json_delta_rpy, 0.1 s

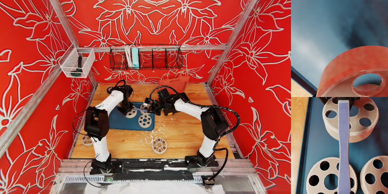R 324 13 133, 12 74 -66, 99 -16 0, 12. L 339 177 99, 0 0 -100, 73 -68 1, 42. Camera -143 45 865, 64 -2 -77, -5 -100 -2

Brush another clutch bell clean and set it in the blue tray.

{"right": {"grip": 0.00}, "left": {"position": {"x": 12.0, "y": -0.3, "z": -1.5}, "rotation": {"roll": 0.0, "pitch": -0.3, "yaw": -2.2}, "grip": 0.23}}
